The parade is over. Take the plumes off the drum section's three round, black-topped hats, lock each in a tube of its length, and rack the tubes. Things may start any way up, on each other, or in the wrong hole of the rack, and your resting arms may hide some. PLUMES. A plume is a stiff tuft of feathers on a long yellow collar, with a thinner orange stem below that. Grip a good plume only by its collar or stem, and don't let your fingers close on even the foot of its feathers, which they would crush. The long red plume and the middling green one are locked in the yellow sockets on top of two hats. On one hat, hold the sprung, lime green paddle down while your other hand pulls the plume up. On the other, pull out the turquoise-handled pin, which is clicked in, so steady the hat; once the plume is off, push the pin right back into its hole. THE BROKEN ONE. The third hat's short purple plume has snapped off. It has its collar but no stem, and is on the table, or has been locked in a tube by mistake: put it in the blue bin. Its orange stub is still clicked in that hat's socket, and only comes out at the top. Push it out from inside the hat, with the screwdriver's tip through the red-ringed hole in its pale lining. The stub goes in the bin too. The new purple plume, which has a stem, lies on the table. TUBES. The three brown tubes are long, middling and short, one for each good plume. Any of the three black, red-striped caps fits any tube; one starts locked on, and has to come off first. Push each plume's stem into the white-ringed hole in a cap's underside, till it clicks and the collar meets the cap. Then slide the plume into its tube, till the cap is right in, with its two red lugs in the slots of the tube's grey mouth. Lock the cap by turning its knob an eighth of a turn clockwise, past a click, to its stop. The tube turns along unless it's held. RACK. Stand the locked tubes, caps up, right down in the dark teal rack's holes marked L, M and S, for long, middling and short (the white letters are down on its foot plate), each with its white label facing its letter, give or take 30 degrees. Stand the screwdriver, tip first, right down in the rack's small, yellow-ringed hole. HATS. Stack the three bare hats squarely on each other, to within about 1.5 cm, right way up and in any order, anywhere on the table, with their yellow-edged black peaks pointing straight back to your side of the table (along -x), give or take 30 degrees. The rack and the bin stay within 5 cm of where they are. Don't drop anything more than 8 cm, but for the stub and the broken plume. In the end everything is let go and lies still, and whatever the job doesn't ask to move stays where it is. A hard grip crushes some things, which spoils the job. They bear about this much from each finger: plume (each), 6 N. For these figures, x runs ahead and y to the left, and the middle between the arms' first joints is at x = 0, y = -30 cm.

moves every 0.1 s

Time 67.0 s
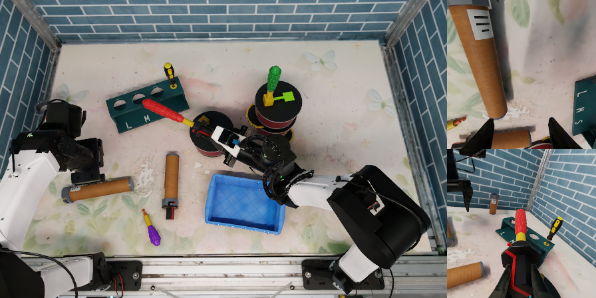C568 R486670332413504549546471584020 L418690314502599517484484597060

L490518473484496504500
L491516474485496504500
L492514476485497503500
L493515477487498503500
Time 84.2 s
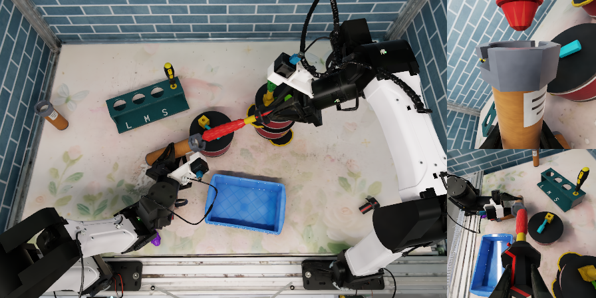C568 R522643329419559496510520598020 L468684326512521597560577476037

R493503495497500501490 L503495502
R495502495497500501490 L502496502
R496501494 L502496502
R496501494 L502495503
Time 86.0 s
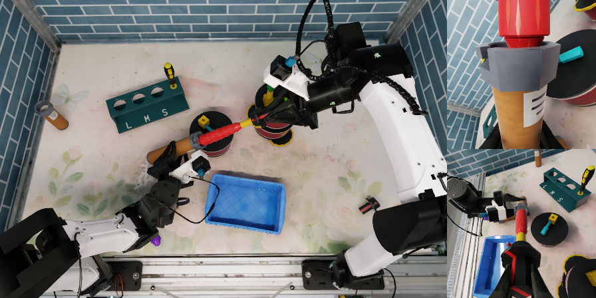C568 R520644328419558494510523597020 L469682327512521597560576476037

R495505501 L506496501
R493505501 L506496500
R492506500 L509494500
R491506500 L512491500
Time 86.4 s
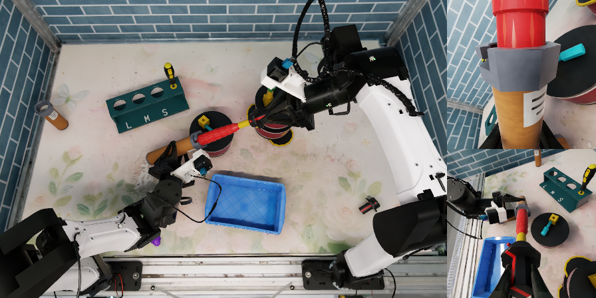C568 R518646327419558494510524597020 L470682327509521597559577477037

R491506500 L514488500501503497490
R493505502 L510492500
R494504503 L507496500
R494504502 L507497500
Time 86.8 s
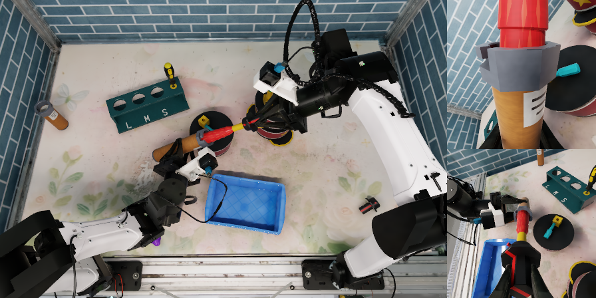C568 R515648327419558493509524597020 L474679327512520597561576477037

R494504503 L507497500
R494505503 L506496500
R494505503 L506496500
R494505503 L505496500
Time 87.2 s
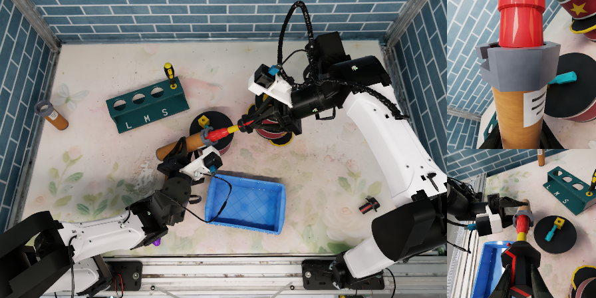C568 R513649327418557493509525596020 L477677327513520597561576476037

R494505503502501499490 L505496500
R494505503502501499490 L505496500
R494505503503501499490 L505496500
R494504502503502498490 L506496500
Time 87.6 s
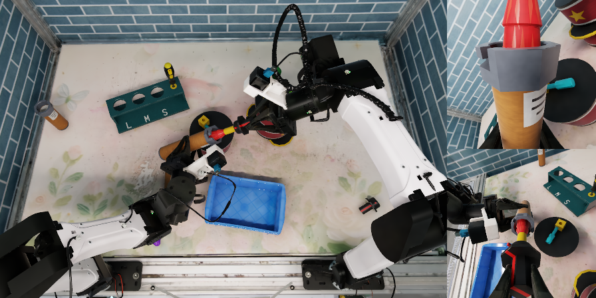C568 R511651327418557492508525596020 L479675327513520597561576477037

R494504502503502498490 L506496501
R494504502503502498490 L506496501
R494505503503502498490 L506497501
R494505503502502497490 L506498500
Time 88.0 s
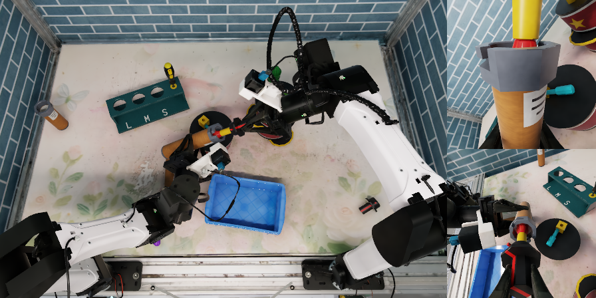C568 R509653326418557493509524597020 L481673328512520597561576477037

R494505503503502497490 L507498500
R494505503503502497490 L507498500
R494506503503502497490 L507498500
R497504504503502498490 L504501501
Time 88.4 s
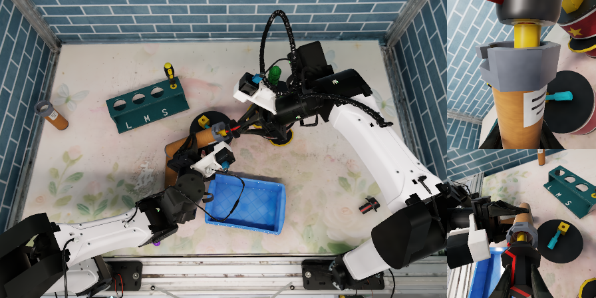C568 R506654326418558494509524597020 L484671328513519597561575477037

R499503504503502498490 L501503501
R501501504502502498490 L500505501
R501501504503501498490 L499505501
R501500504503501498490 L499505501
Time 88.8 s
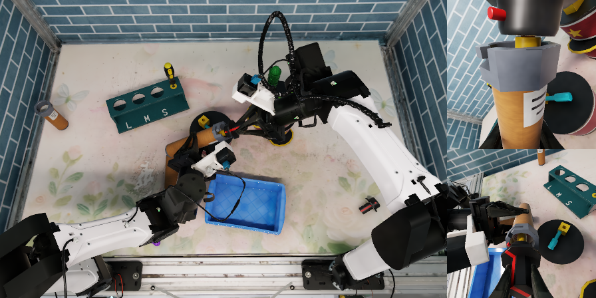C568 R506655326418558494510524597020 L484671328513520597561576477037

R501500504503501498490 L499505501
R501500504503501498490 L500504501
R502500504503501498490 L500504501
R502500504 L500503501
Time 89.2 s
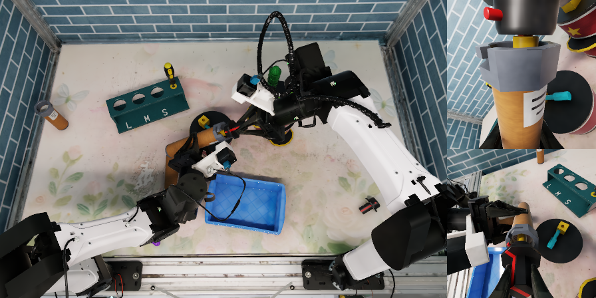C568 R506655326419559495511523597020 L484672328513520597560576476037

R501499503 L499502500
R500498503
R500498502
R500498502
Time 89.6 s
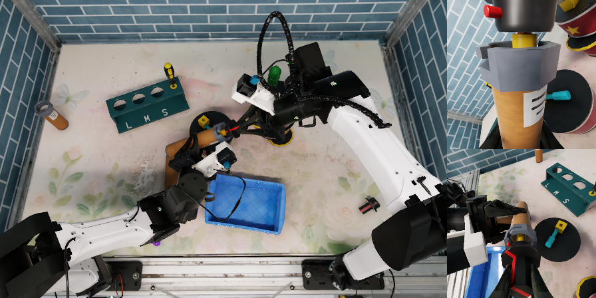C568 R506655326420560496511522597020 L484672328512521597560576476037

R500498501
R500498501
R500498501
R500498501
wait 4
R498501499
R496503499
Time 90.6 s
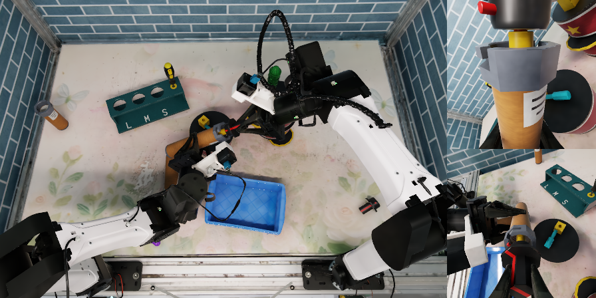C568 R506655327420559496511521597020 L484672328512521597560576476037

R496503499
R497503498
R498504498
R499504498
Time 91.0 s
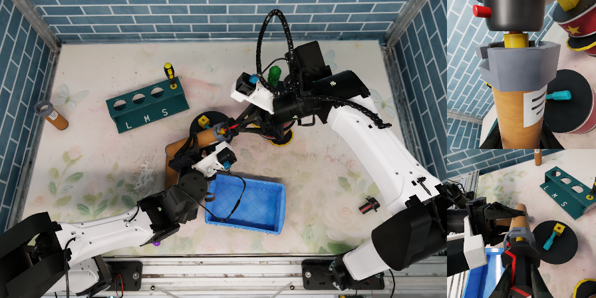C568 R505654327419559497511520597020 L484672328512521597560576476037

R499504498
R499504498
R499504498
R499504498
R500504498
R500503498
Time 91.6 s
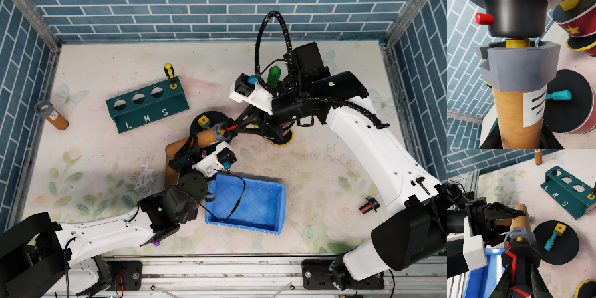C568 R505655327419559496511521597020 L484672328512521597560576476037

R500502499
hold
hold
R498502499501501499490
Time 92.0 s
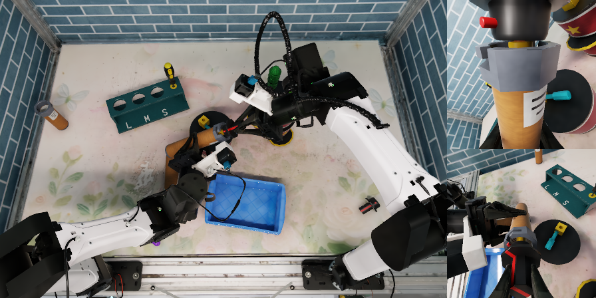C568 R505655327420559496511521597020 L484672328512521597560576476037

R496504499
R494505499
R493505501
R495505501
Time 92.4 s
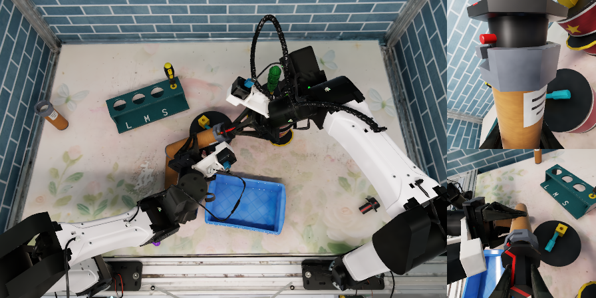C568 R503657326420560498512520597020 L484672328512521597560576476037

R495505501
R494506501
R495505501
R494506501
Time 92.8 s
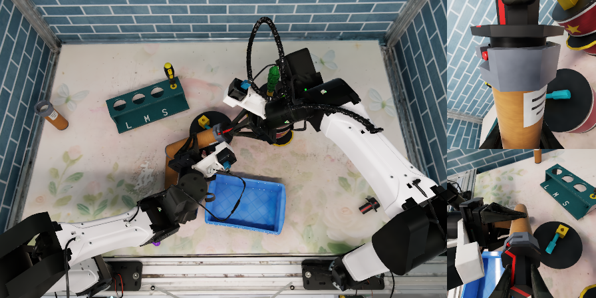C568 R502657326420560498512519597020 L484672328512521597560576476037

R493507501
R494506501
R496505501
R497504501
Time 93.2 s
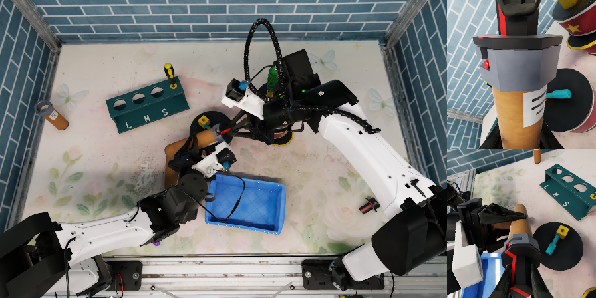C568 R501658326420560498513519597020 L483672328512521597560576476037

R499503502
R501501502
R501501502
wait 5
R499501500490506500490
R499501500481512500490
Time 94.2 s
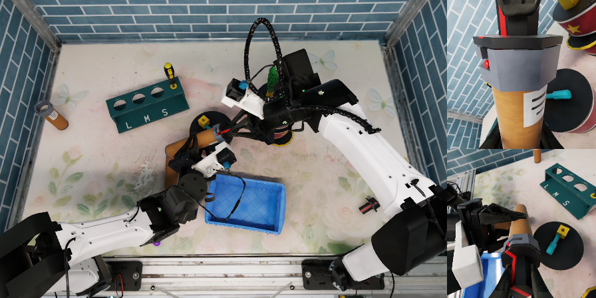C568 R501658326420560498514522596020 L484672328512521597560576476037

R499501500473518500490
R499501500469521500490
R499501500467523500490
R499501500466523500490
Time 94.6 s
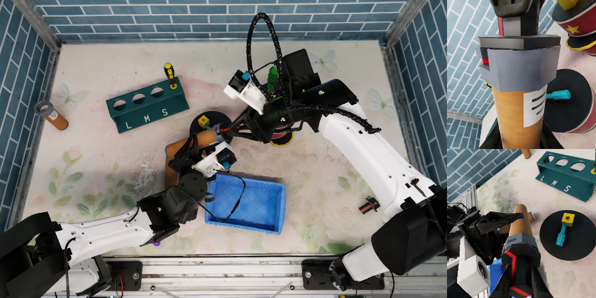C568 R501658326420560498532545583020 L484672328512521597560576476037

R499501500466524500490
R499501500466524500490
R498501500465524500490
R498501500465524500490
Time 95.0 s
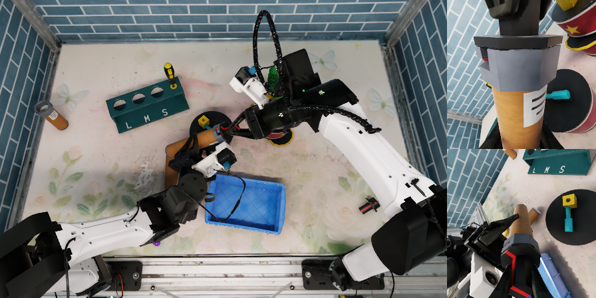C568 R502658326420560498549566557020 L484672328513521597560576476037

R498501501474518500490
R499501501483511500490
R498500501485510501490 L499499501
R498501501486509501490 L498498501
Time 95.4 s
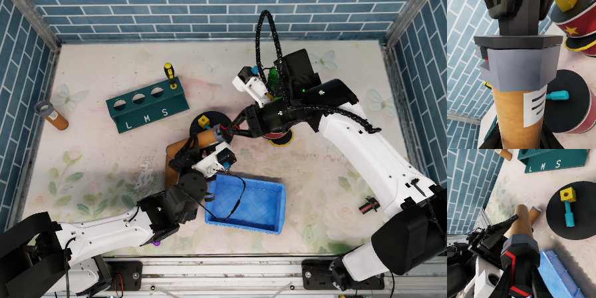C568 R502658326420561498552570550020 L484672328513521597561576475037

R498501500486509501490 L498498501
R498501500487508501490 L498498501
R498500500487508501490 L499498501
R498501500488508501490 L499499500
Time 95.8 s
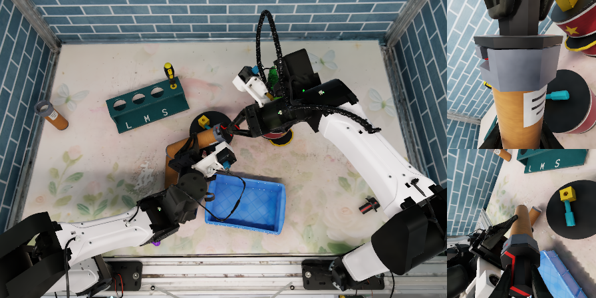C568 R501658326420560498553571547020 L484672328513521597561575475037

R498501500489507501490 L499499500
R499501500490506501490
R499501500492505500490
R499501499494503500490
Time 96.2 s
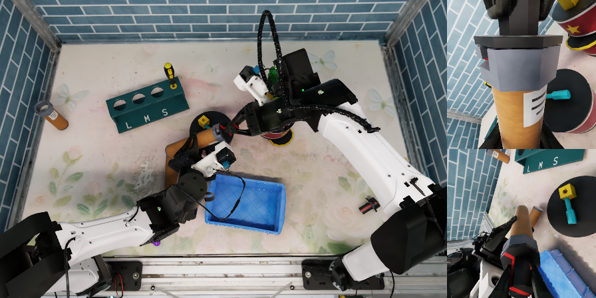C568 R501658326420560498554574540021 L484672328512521597561576476037

R500501499496502500490
hold
hold
R501501498
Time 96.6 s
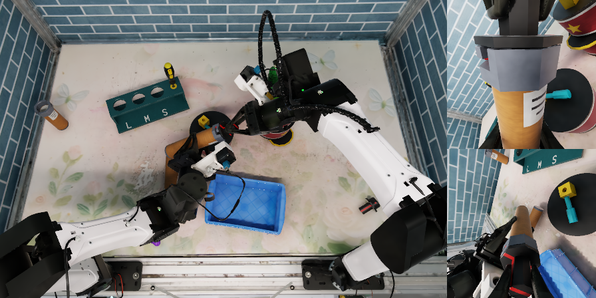C568 R501658327420560498555575537021 L483672328512521597561576476037

R501501498
R501500498500499500514
R501501498500499500513
R501501499503497499510
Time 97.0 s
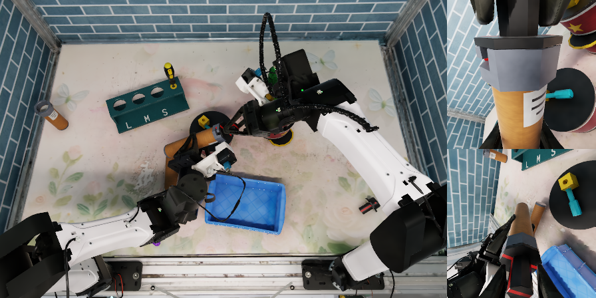C568 R501658325419559495555579527033 L483672328511520597559578478037

R501500502509496499500 L502502501
R501499504511495499500 L502502501
R501499504512495499500 L502502501
R501499504511495499500 L502502501
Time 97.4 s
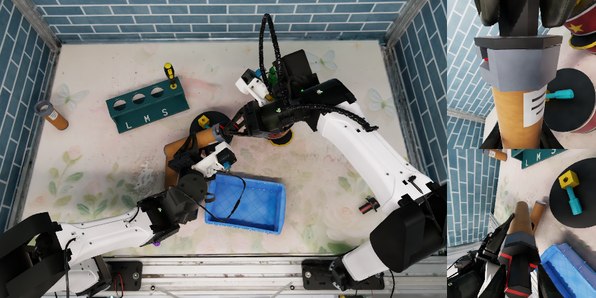C568 R501659325419559495555578529033 L483671328511520597559577478037

R501499504510496499500 L502502500
R502498504508497499500 L502502500
R503497504506498500500 L502502500
R505494503505499500500
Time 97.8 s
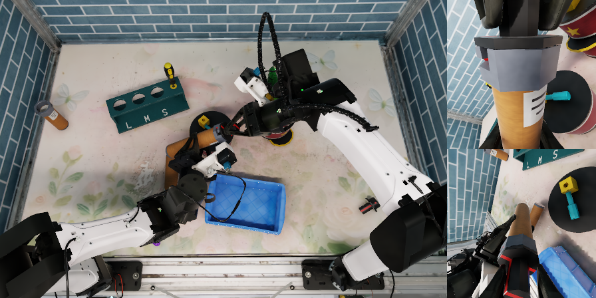C568 R501658326420560496554576536033 L484672327513520597561576476037

R508493502
R510492501
R511490499
R512489498
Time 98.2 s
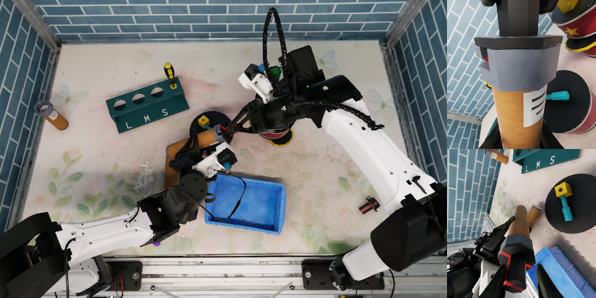C568 R504657327420560498555575538033 L484672327513521597560576476037

R512488496
R514486496500499500500
R516485495
R520482495500498501500
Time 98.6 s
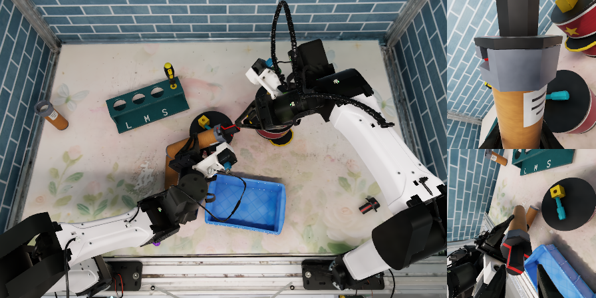C568 R508654329421561499556573539033 L484672327513521597560576476037

R522481493
R515486491499498502500 L486499507498500496490
R507491489497497502500 L473497514497500491490
R501495488496497502500 L462496518496500487490
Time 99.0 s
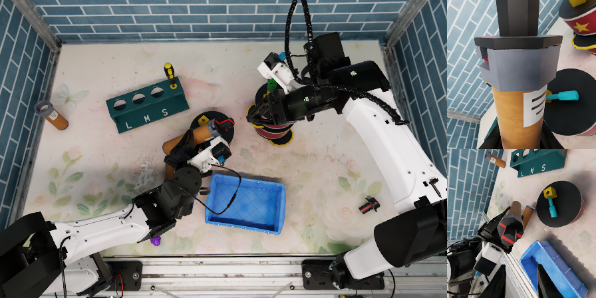C568 R514651329421562500557572541033 L479671331512522597564573476037

R499494489497498503500 L459496516495502484490
R498494491497499503500 L463500514494504484490
R498495492497499503500 L466502513493506484490
R499496493497499503500 L468504512493507484490
